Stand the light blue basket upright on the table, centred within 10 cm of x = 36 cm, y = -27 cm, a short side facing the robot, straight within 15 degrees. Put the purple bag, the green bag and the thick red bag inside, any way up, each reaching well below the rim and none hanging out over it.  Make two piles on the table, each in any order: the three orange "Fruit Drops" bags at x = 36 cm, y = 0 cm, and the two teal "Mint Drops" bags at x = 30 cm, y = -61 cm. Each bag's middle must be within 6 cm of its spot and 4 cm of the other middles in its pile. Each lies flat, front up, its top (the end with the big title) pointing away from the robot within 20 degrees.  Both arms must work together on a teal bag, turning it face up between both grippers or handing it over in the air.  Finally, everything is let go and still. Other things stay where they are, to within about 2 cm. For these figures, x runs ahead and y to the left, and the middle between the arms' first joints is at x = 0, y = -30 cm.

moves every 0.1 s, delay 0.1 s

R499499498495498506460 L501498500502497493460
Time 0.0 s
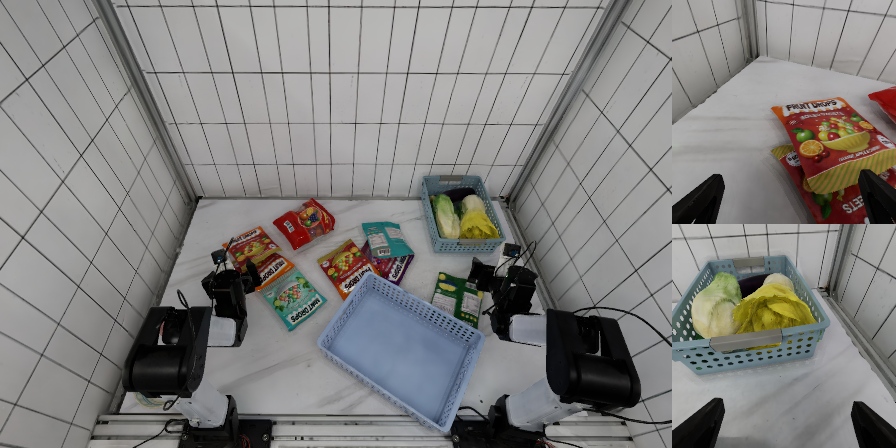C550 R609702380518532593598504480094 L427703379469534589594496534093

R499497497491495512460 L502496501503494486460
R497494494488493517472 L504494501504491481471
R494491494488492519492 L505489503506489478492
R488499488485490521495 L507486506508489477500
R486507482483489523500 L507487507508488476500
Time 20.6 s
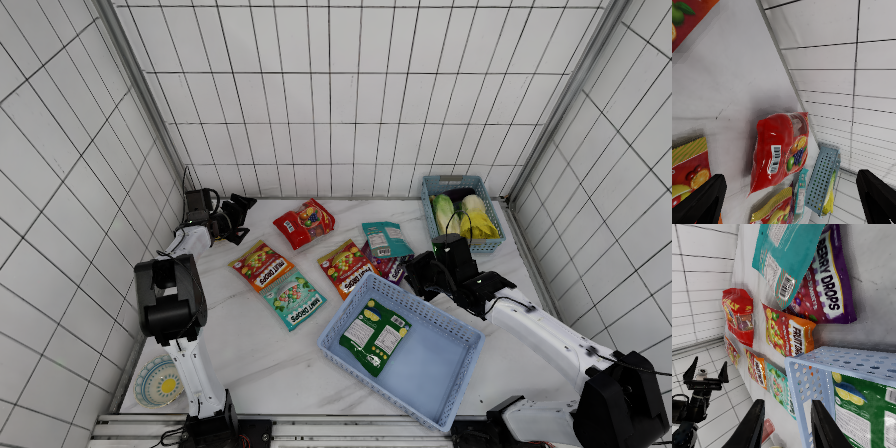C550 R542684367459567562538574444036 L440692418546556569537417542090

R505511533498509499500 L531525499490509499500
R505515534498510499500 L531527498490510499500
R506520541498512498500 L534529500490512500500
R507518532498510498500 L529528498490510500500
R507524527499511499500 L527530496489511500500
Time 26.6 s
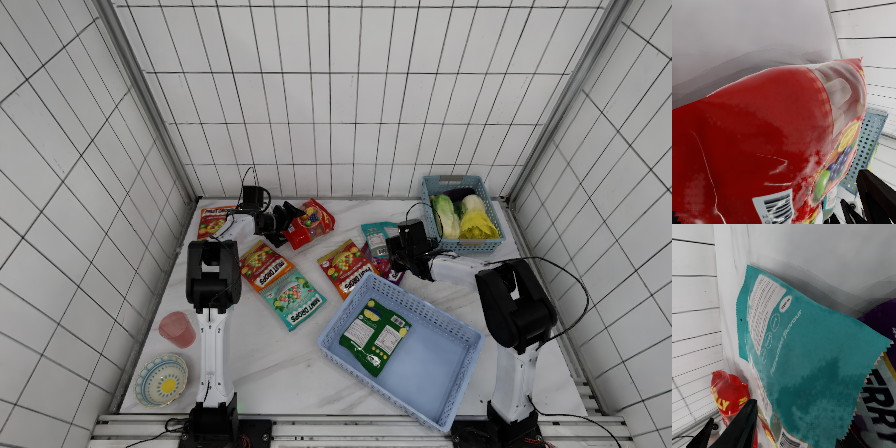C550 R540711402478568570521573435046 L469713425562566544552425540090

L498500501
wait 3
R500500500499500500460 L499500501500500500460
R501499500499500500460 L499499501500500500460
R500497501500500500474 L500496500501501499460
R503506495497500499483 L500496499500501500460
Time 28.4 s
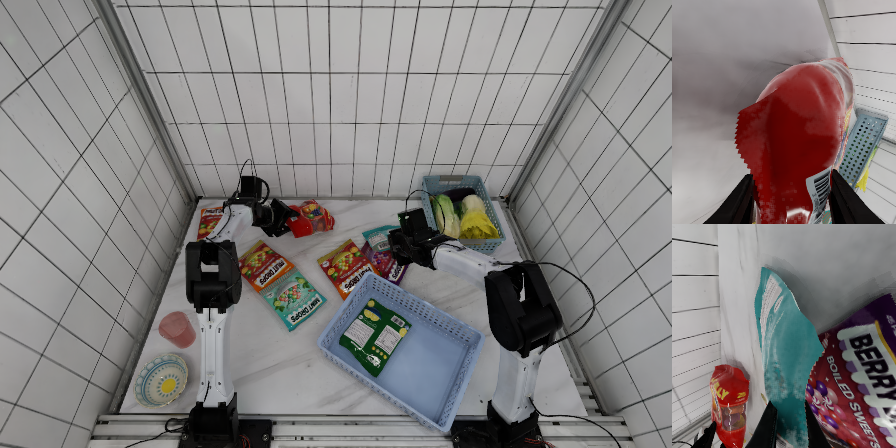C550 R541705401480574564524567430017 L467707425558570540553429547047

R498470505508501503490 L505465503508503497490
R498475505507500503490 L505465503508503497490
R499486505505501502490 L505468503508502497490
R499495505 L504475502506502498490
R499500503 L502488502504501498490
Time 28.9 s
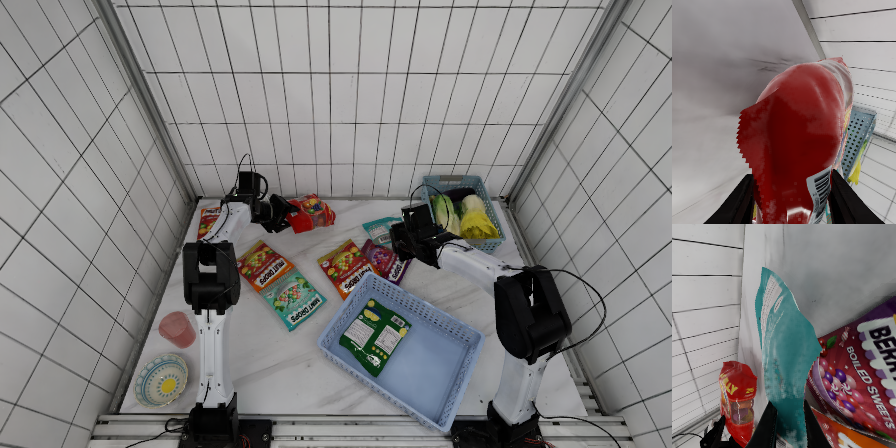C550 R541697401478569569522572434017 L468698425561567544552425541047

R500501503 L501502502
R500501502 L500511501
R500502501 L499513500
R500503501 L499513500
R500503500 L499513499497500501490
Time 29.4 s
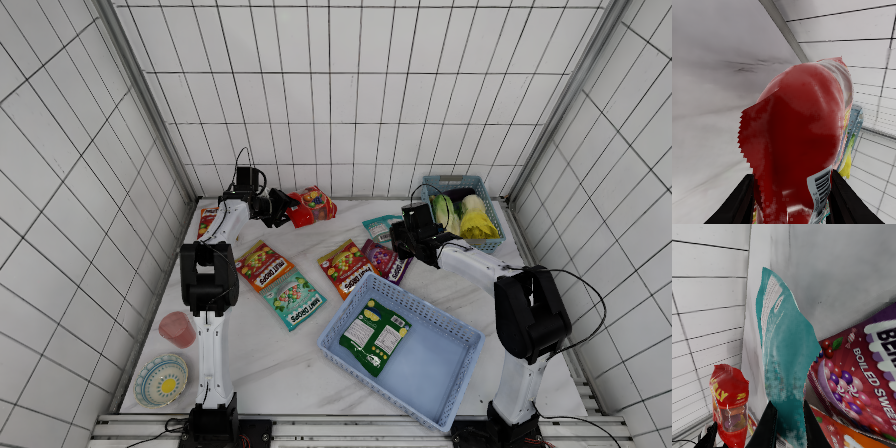C550 R541696402478568570522573436017 L469695426562564545552423538047

R500504500 L499513498497500501490
R500504500 L499512499497500501490
R500503500 L499512499497500501490
R500503500 L499512499497500501490
R501493499500495493490 L502493495497505500490
R502482498501491486490 L505473491497510499490
R504473496502487480490 L512455482499514497490
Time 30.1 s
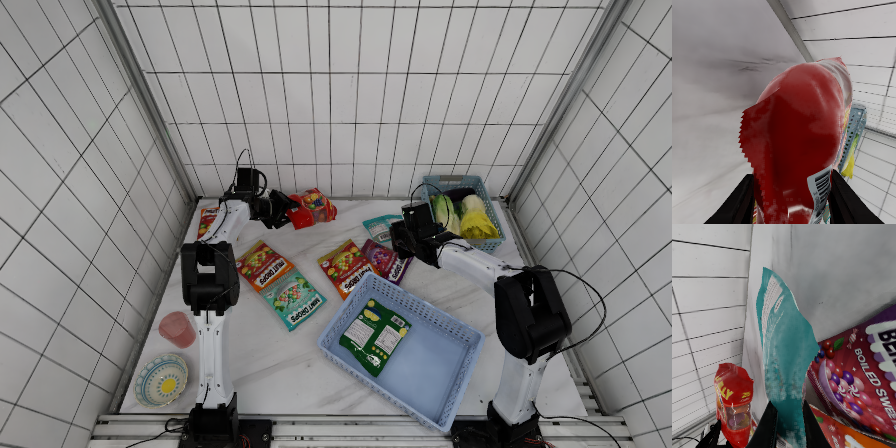C550 R540694403479568570525573437016 L469696425562566542554425539046

R507471492502485476490 L519442472501517496490
R510476485501485476490 L524449461499517495490
R511478481500485476490 L526456456497516495490
R510479481500487480490 L526462458498513496490
R510475482502486480490 L527456456500513496490
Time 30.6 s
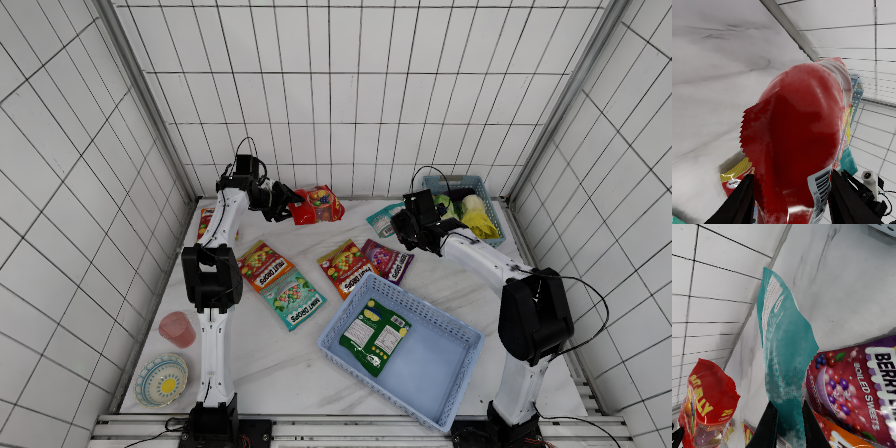C550 R543686402485570570551566445016 L475686418570565529558425531046

R511474481502486480490 L527449455503512495490
R511476481502487482490 L524449458503511494490
R512476481503487482490 L525454456502511494490
R513476480503487481490 L527460455501511494490
R513479481502488483490 L524468457500510495490
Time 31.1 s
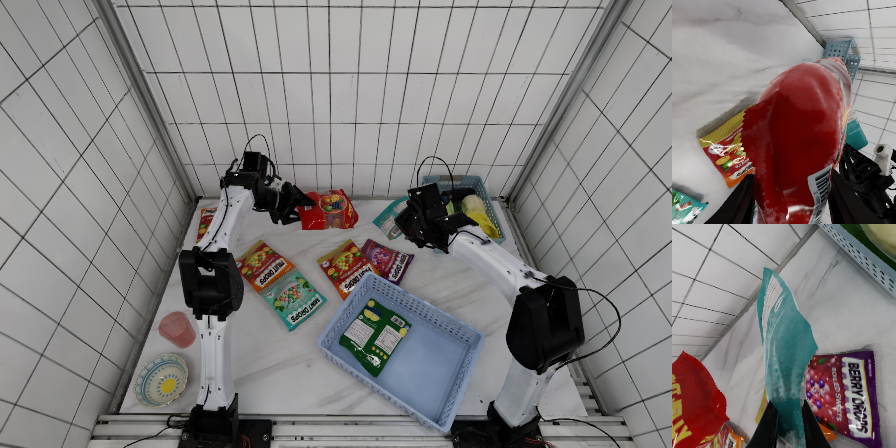C550 R547679398488570570570556456016 L484676407574563523559423522046

R515480480502488482490 L526470454500510495490
R516481479502487481490 L527469453501511495490
R516483480502488482490 L524469457501509495490
R519484478502488482490 L526467458502510494490
R521488476501488481490 L526469456502510493490
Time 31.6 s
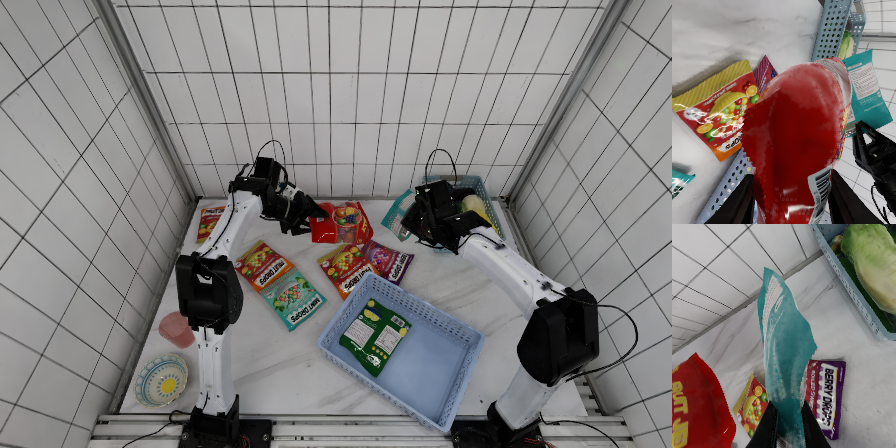C550 R551672394491569572585543469016 L493673393577563513561423518046

R520493477500489482490 L523472459502509494490
R522496476499489481490 L525474457502509494490
R523497475499489480490 L527474457503509494490
R522500476499489481490 L524476460502509494490
R523499475500489481490 L525477459501509493490
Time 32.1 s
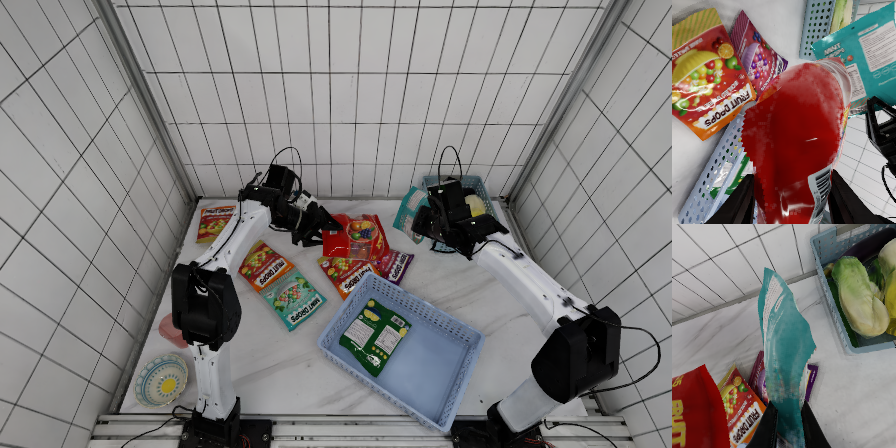C550 R557668387495567574595526482016 L502671379578562505561422510046

R523498475500488480490 L525479459501509493490
R521499476500489482490 L521481461500507494490
R521499476500489482490 L523482459500508494490
R523501475500488481490 L525482458501508493490
R521503477500489482490 L522483462500507493490
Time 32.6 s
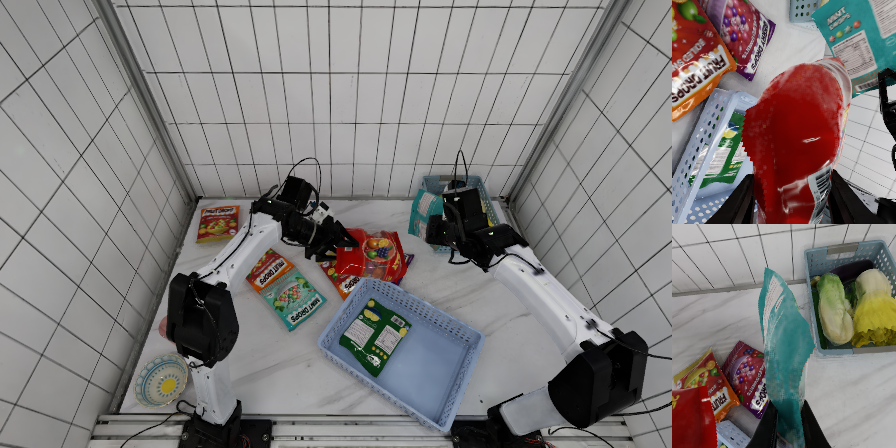C550 R565665381499565576600508495016 L511671366580560498560420503046

R521503477500489481490 L523485460500508493490
R521503477501488481490 L524486461500508493490
R519504479500489483490 L521487464500508493490
R520503479501488482490 L522489462500508493490
R519502480502487482490 L523491462500509493490
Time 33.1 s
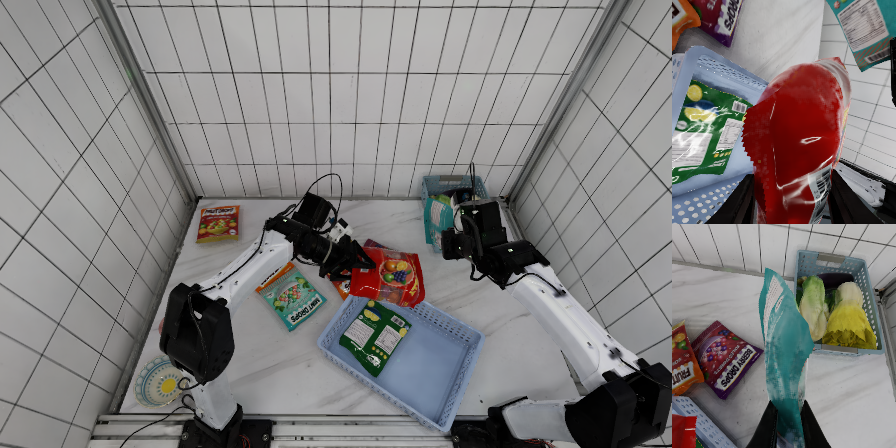C550 R573665374502564577599488507016 L520673353580558489558419498046

R517505480501488483490 L520491465500508494490
R517505481502488483490 L521494465500509493490
R516505482502487483490 L521497465500509493490
R514506483502488485490 L518497468500509493490
R514506483502487484490 L519501468500510493490
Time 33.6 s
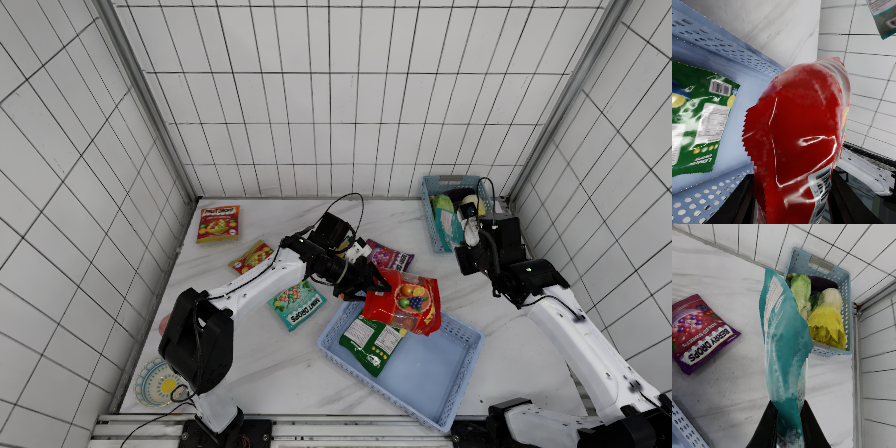C550 R582666366507561579593467518016 L529679340579557479557418492046

R512506483503485484490 L519504469501511492490
R510508485502486485490 L516505473501510492490
R510509485502485485490 L514513476500512493490
R509510486503484484490 L513519480500513493490
R507510487502485486490 L512522484500513493490
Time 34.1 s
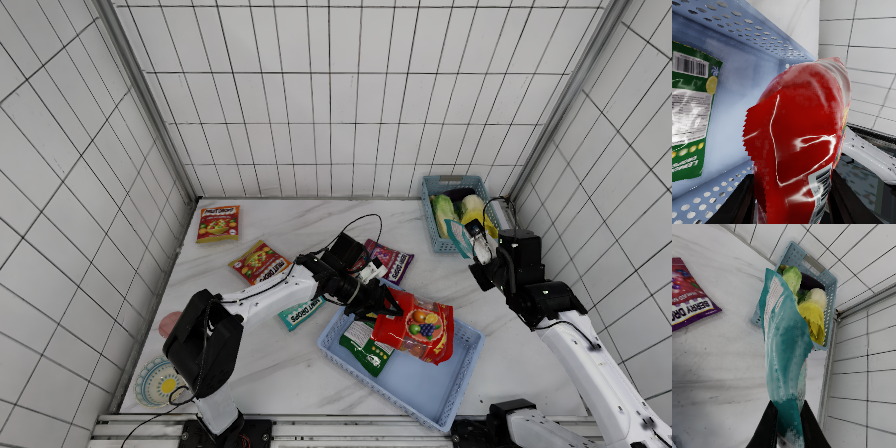C550 R590667360509558581582449527016 L534685331579554471551416483046

R507512485502484484490 L508532487498511495490
R508513485503482482490 L504536489498510495490
R510519484503481480490 L502533492498508495490
R509520484503479478490 L502531493499506495490
R505521487504478478490 L502522494499504495490
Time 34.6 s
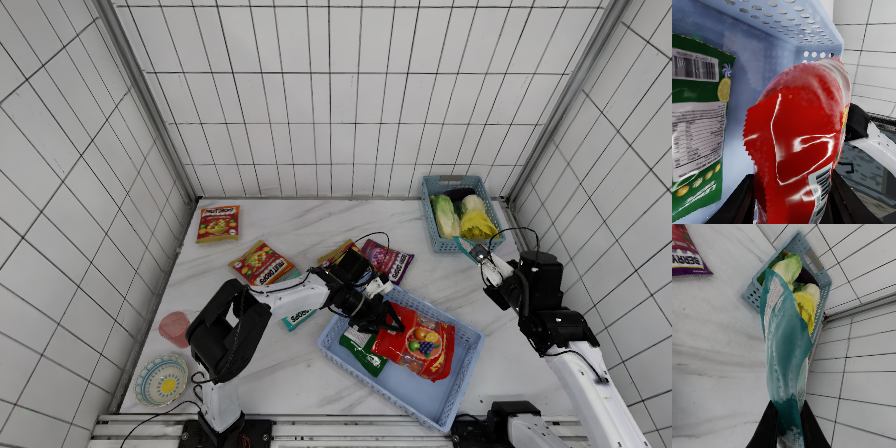C550 R598673353510554583563432537016 L536701329576553464549415480046

R503521489504477478490 L502516495499503495490
R500523490505477477490 L502511495498503495490
R498524492505476477490 L502510495498503496490
R496526494505476477490 L501507494497503497490
R495526496505476477490 L500503494496503497490
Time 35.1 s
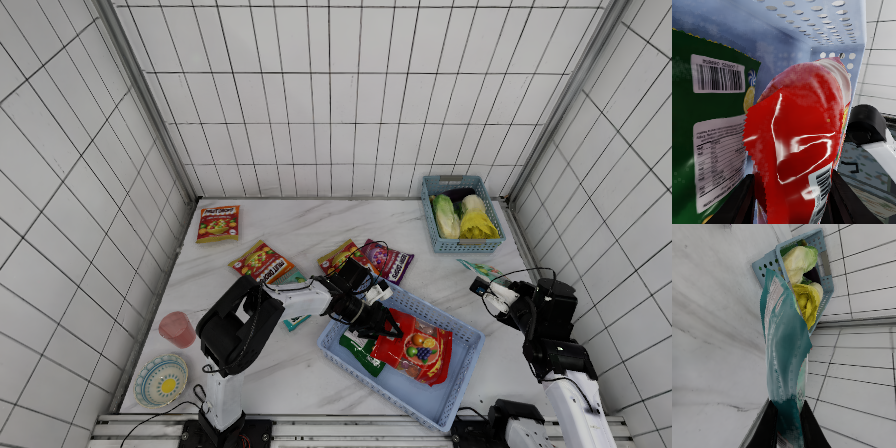C550 R604682348508550586534417545016 L536708329577553465547415477046

R492527499505476477490 L499499493496503498490
R490527500506476478490 L499498493496503498490
R489518501506480484490 L499498492495503498490
R488515502505485490490 L499498492495502498490
R488511503505488495490 L499499493496502499490
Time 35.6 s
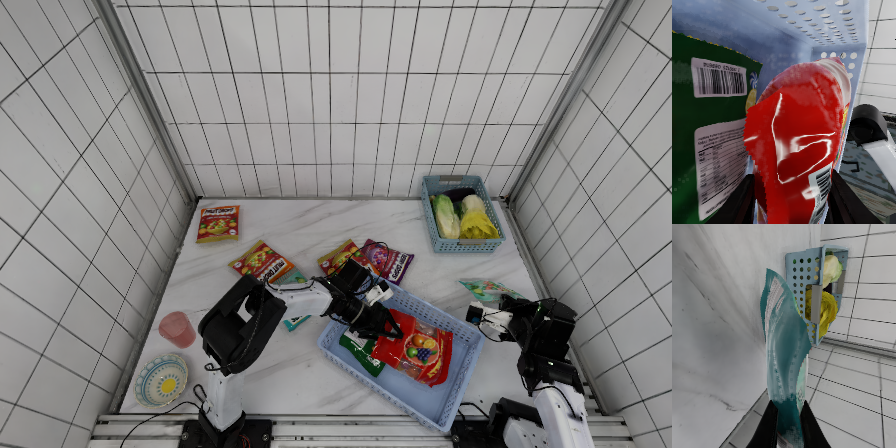C550 R605692347504547588506412547016 L537707329578551463546414477046

R489514502504491498490 L498500495496501500490
R490515500502493500490 L499500497
R491514500502494500490 L499501498
R491513500501495501490 L499502498
R491514500501495502490 L499502499
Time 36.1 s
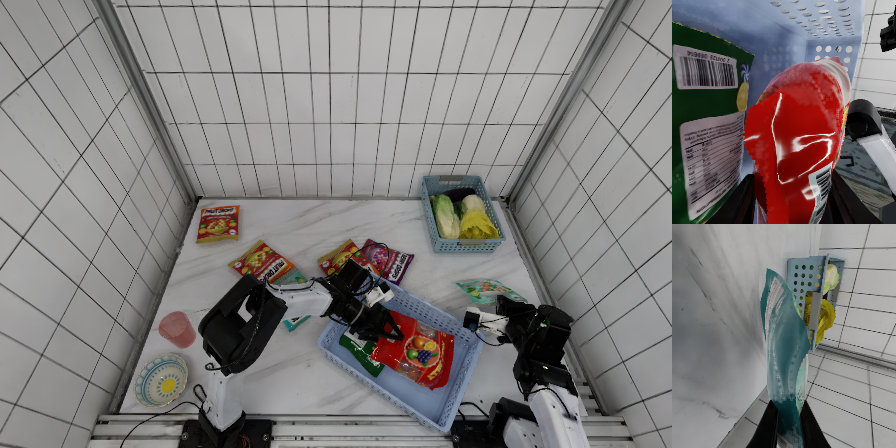C550 R605695348502544590500410544016 L537707328578549461544413478046

R491515499500495502490 L499501499
R492515499500495502490
R491513498500495502490
R491509498501495502490
R491507498501495502490
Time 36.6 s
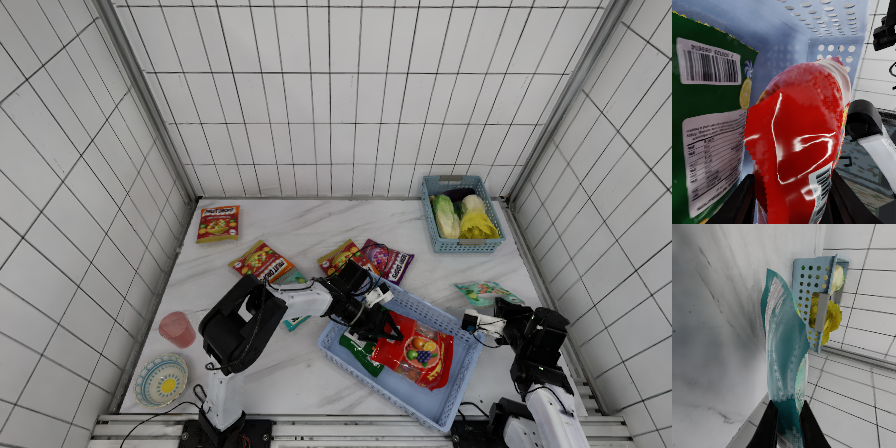C550 R605698348502544590500410544016 L536707327578549461545413480046

R491506498500495502490
R491507498500495502490
R491507498500495502490
R492507498500496502490
R495504498500497502490
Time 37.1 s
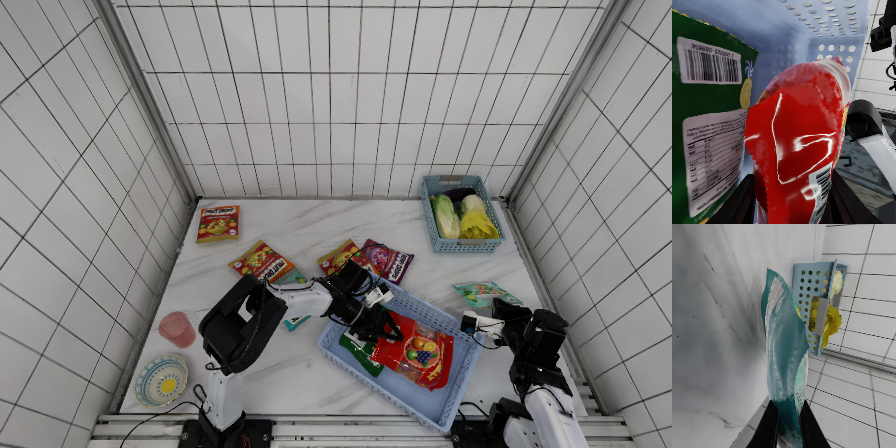C550 R603700348499544590500410544016 L536707327577549461545413480045

R497501499
hold
hold
hold
hold
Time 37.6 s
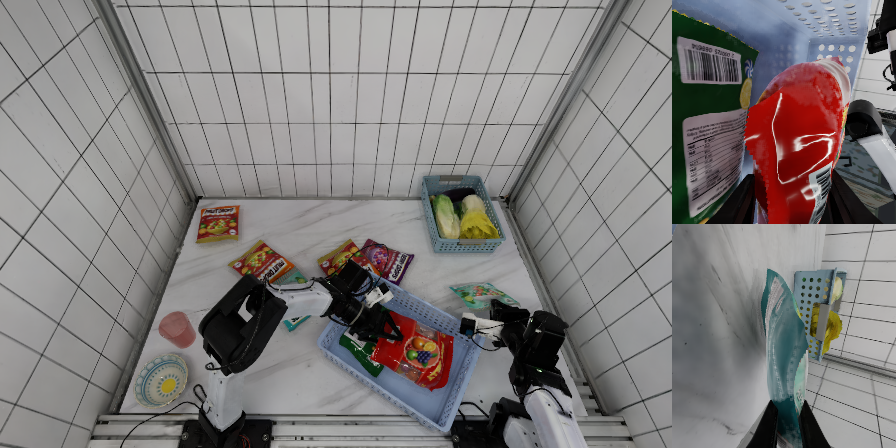C550 R602700348497543590500410543016 L536707327577549461545413480045

hold
R500501500499501500521 L499500501501500500540
R501500499499501500521 L499500501501500500540
R502509495491501500518 L492499504501500500537
R502519490482501500500 L484500509502499501506
R502526486475501499500 L476499512
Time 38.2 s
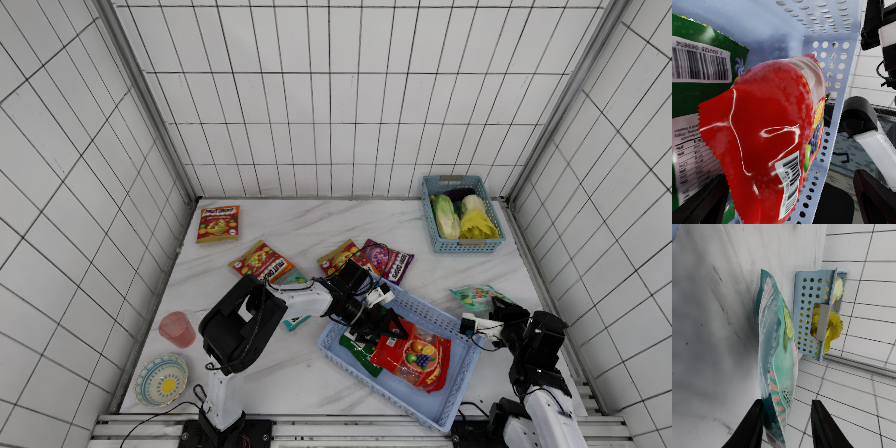C550 R602701347496546589500411546036 L536706327578547459542412480087

R502530484471501499500 L468498515501499503500
R501526475472501499500 L473485511501498504500
R501520468475501499500 L482471505501497504500
R501514469481501499500 L490470501501497504500
R501505467483501499500 L486468504501489505500
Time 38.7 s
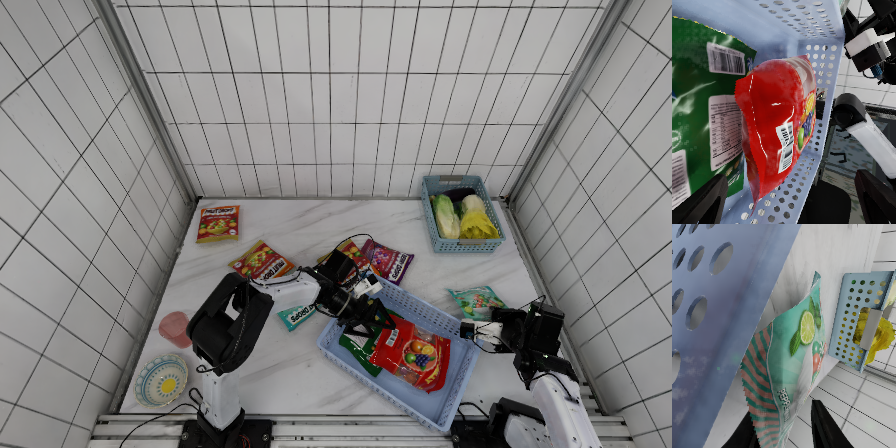C550 R602706342497567574500426567036 L529698331580545461540411479088

R501501463482501499500 L479472507499481506500
R501500469484501499500 L479485507497482507500
R500490472486502501500 L469488514498478507500
R499483473486503503500 L460490521498475508500
R500485474485506506500 L451495522497473509500
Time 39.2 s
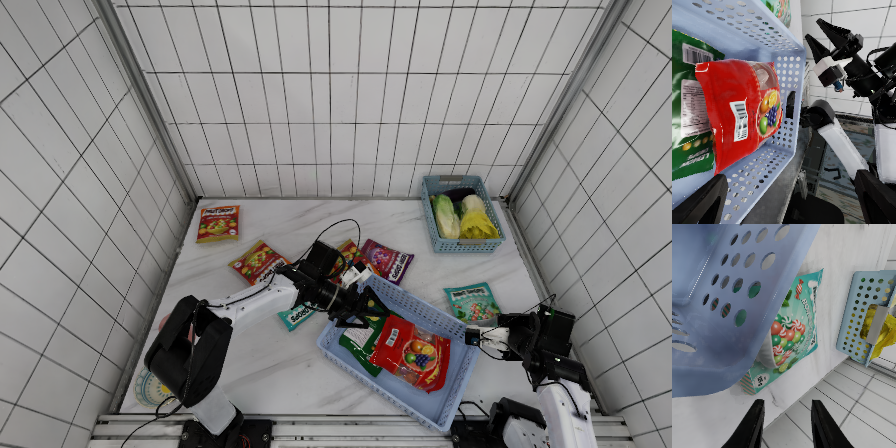C550 R603700335498573569500431573036 L521685332587544475541410487088

R498491475484508508500 L451494522498475508500
R496503474482510510500 L453500519497478508500
R496509476483509510500 L465510512495483508500
R496507478483510509500 L463514511494484508500
R496503480484511510500 L460515511495484508500
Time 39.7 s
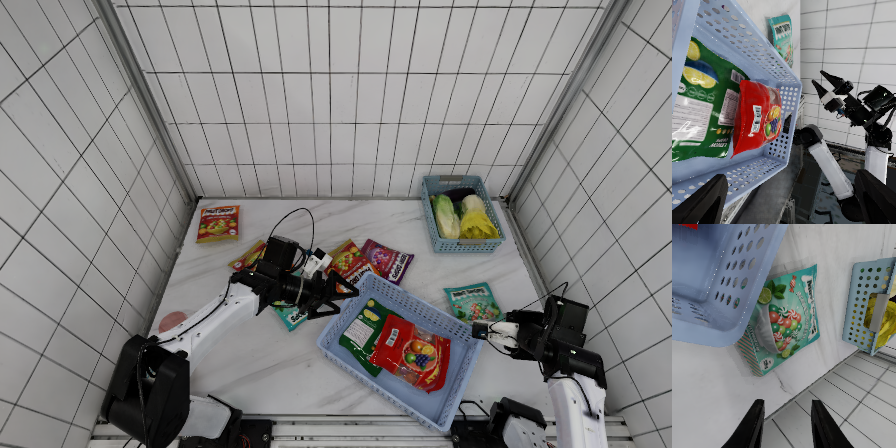C550 R603695331498578562511438578036 L506678338590543496543410495088

R495499481483512510500 L452513514495482508500
R496501483485510508500 L462512510496485507500
R493501483485510508500 L463515507496487507500
R492501482484511509500 L461519507496487506500
R491498483484512510500 L454520509496485506500
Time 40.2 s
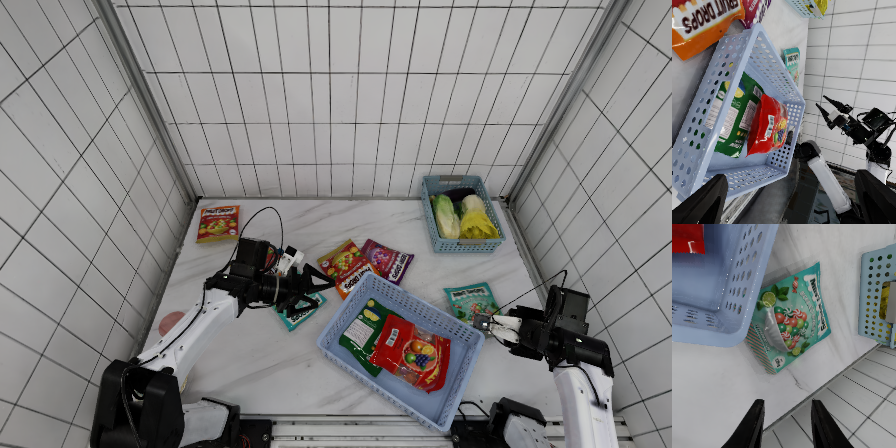C550 R602692330496583555524447582036 L491677344589544512544410505088

R494500484486511508500 L463517506496488506500
R493500484485511508500 L466518504496489505500
R491499484484511508500 L464521505496488505500
R489496486483512509500 L456525507496485504500
R492499485485510507500 L465523504496488505500
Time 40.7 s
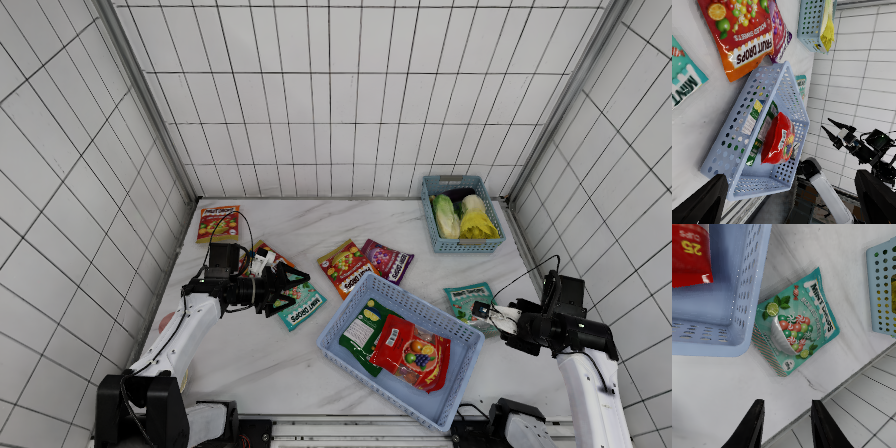C550 R599688330493588548537458583036 L476681349585545527543411513088

R491499485485511507500 L469526503496488504500
R490498485484512508500 L469530503497487504500
R487494487484513509500 L463535506497484504500
R491497487486511507500 L470528507498487504500
R490498486485511507500 L476531508499487504500
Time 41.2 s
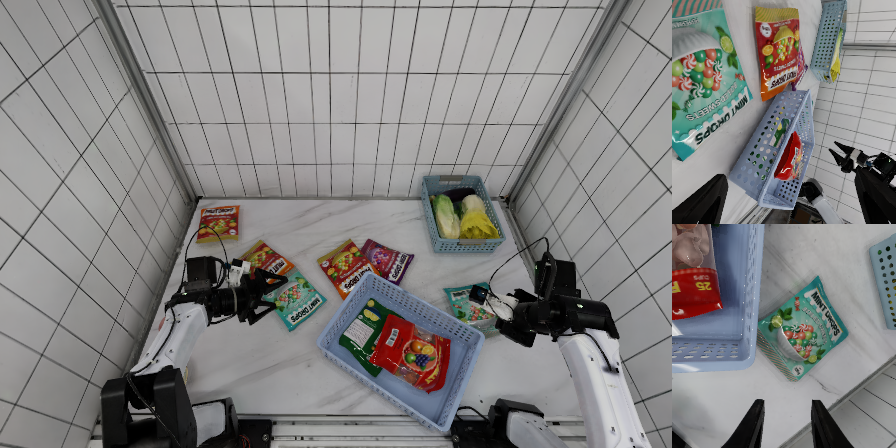C550 R594686331489591540550470581036 L464689350580546540540411522088

R488498486484511507500 L478539508498486504500
R485493489484512508500 L475548507496483504500
R489496488485510506500 L477539509497485504500
R488496488484511507500 L481536511498486505500
R487496488484511507500 L485533511498487505500
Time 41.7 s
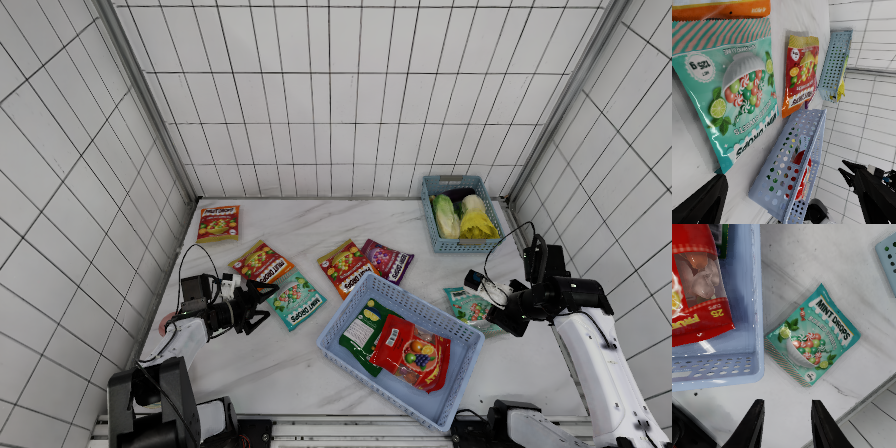C550 R590683333485593533560482578036 L459699351575545549536411526088

R485494490484511508500 L487536508497487505500
R486496488485509507500 L488532507497488505500
R487497487486509507500 L489525508498490505500
R487497487486508506500 L490519508498492505500
R488497488487507506500 L490516507497493505500
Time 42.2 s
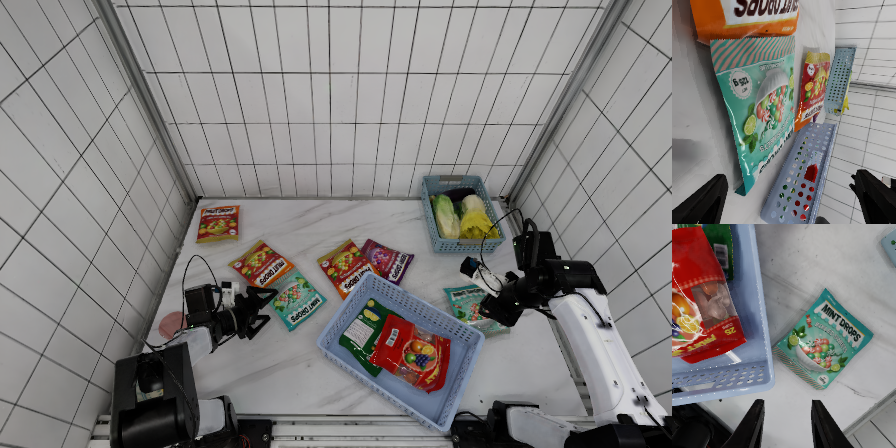C550 R586680335482594527569492572036 L458707352571544554534410528088

R488497488487506505500 L491517504496493505500
R489498487488506505500 L492519502495494505500
R489498487488505505500 L493520500494494504500
R490497488488505505500 L494521500494495504500
R493499487489504504500 L494519499494495504500
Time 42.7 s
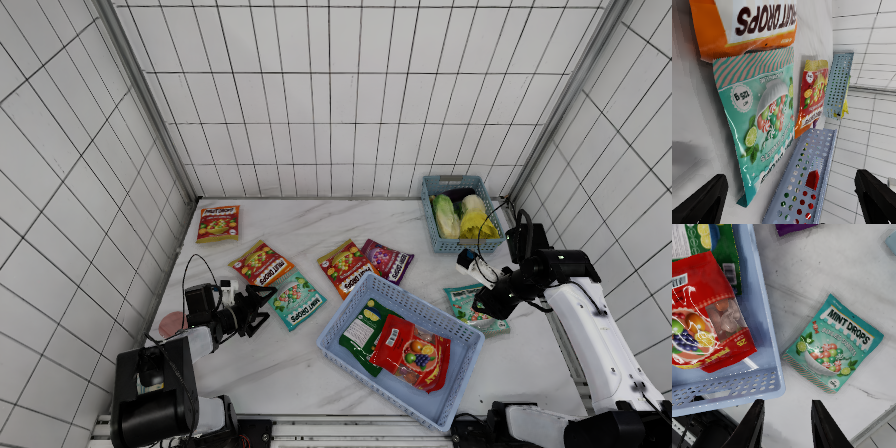C550 R582678336479595524574500567036 L457708353570544556535410527088

R495500486490502503500 L494518499494495504500
R496502484491501502500 L494517499495495504500
R497502485491500501500 L494517499494495504500
R497501485491500501500 L494517499494495504500
R497501485492500501500 L494516499494495504500
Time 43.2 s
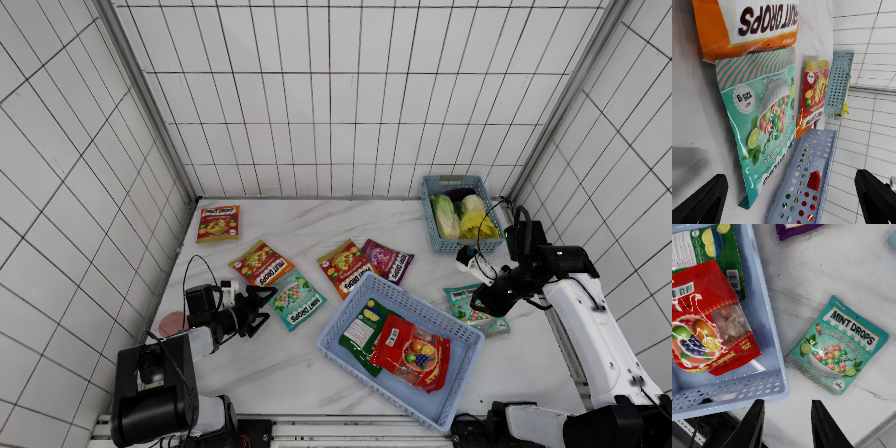C550 R581678336477595522575503566036 L457709354569545556535411528088

R498501486493500501500 L495514499495495504500
R499502489494500500500 L496510499496496503500
R499501492496500500500 L497506500498498502500
R500501496 L498502501
L499501500
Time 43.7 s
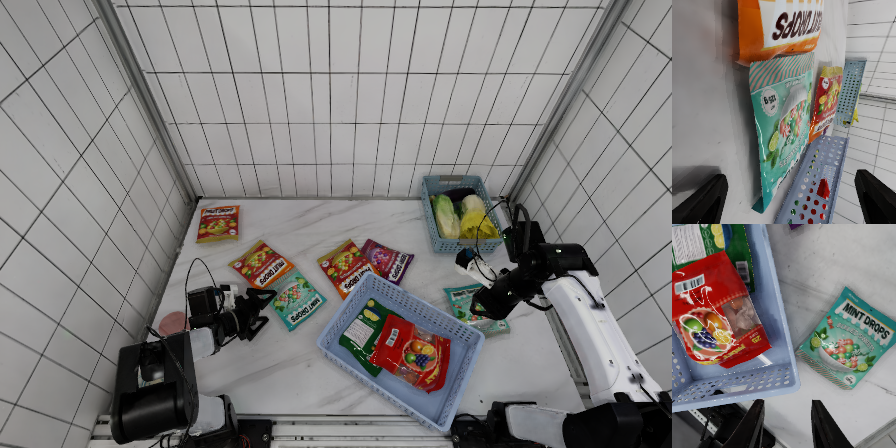C550 R581678333477596517575507566036 L456712353566549557537413533088

hold
hold
hold
L501504500500500500460
L501509500500500500460
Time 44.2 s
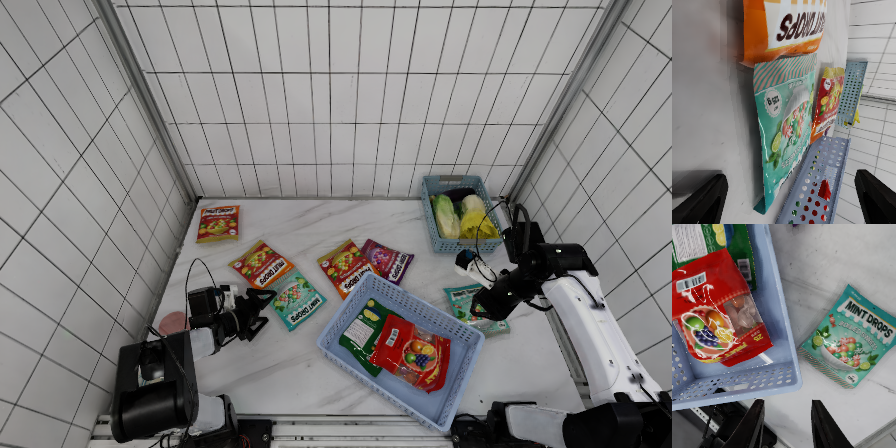C550 R581678333477596516575507566036 L456712353566549557537413533071

L501513501500500500476
L501514501
L502508504
L503502506503500501500
L505498507
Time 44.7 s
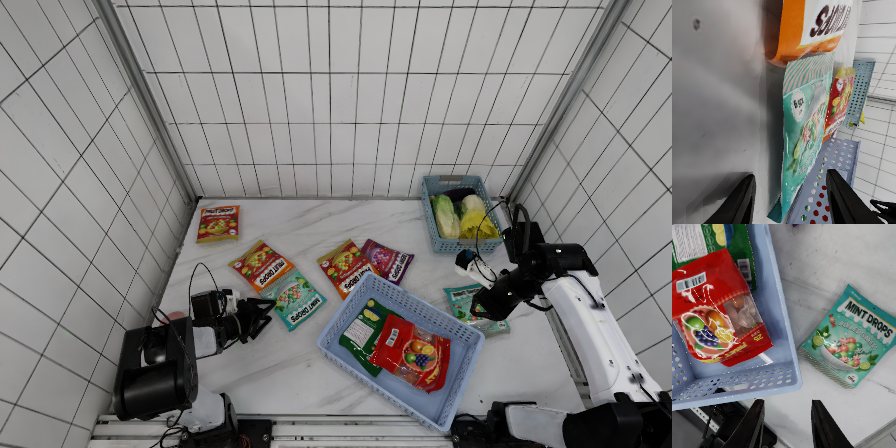C550 R581678333477596516575507566036 L457717353566550556537414534047

L507499508
L509499510
L509499511
L507498512
L504498511
